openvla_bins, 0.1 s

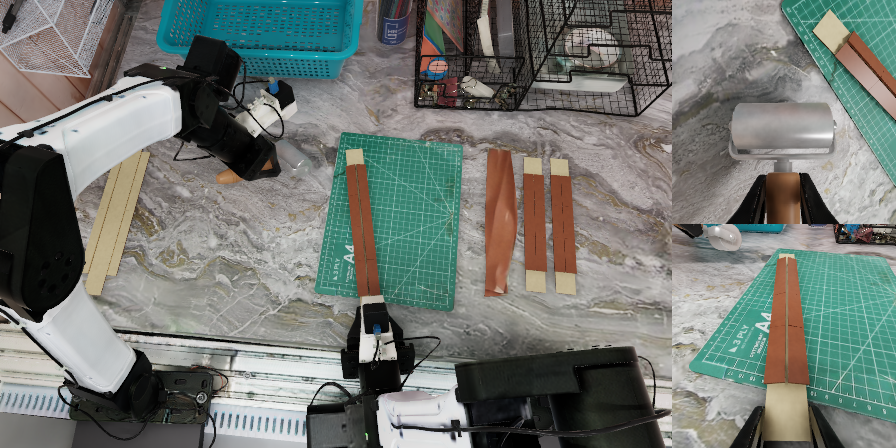R 54 138 704, -5 -69 72, 100 -9 -1, 29. L -111 -95 748, 42 25 87, 68 55 -49, 22. Camera 721, -4 -36 -93

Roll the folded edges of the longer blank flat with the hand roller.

128 128 128 128 128 128 0 136 140 118 110 113 122 0
